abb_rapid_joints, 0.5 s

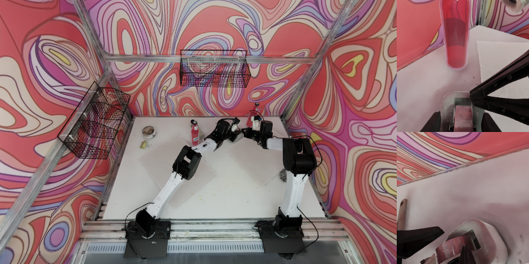R joints 0 124 73 20 -28 21, 555 -220 70, 75 48 -46, 20 -82 -54, 0. L joints -39 160 132 10 13 5, 555 -182 71, 58 -75 -32, -79 -61 -1, 39. Camera -130 82 883, 64 -1 -77, -1 -100 1
T_ROB_R: MoveAbsJ [0.4,124.5,72.8,19.8,-28.2,21.0], vmax, fine, tool0;
T_ROB_R: g_MoveTo 0.0;
T_ROB_L: MoveAbsJ [-39.0,160.5,131.7,9.8,13.1,5.4], vmax, fine, tool0;
T_ROB_L: g_MoveTo 38.9;

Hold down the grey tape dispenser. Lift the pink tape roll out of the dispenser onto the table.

T_ROB_R: MoveAbsJ [0.3,128.1,71.5,26.8,-27.2,21.6], vmax, fine, tool0;
T_ROB_L: MoveAbsJ [-39.0,162.0,133.4,8.6,12.7,5.0], vmax, fine, tool0;
T_ROB_L: g_MoveTo 28.7;
